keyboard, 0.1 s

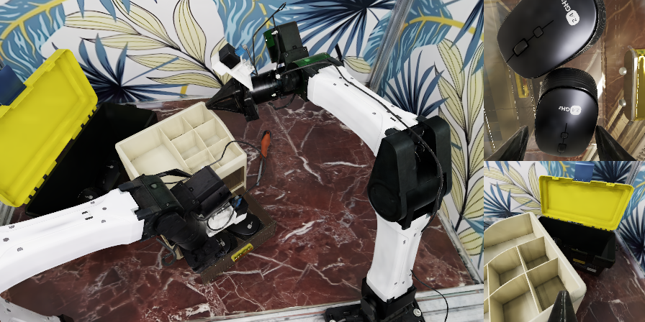R -61 477 508, -94 33 -9, -10 -2 99, 0. L -70 650 272, 22 97 14, 53 0 -85, 66. Camera 774, 0 80 60, 100 0 0

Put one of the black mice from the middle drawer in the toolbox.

L> f3 x3
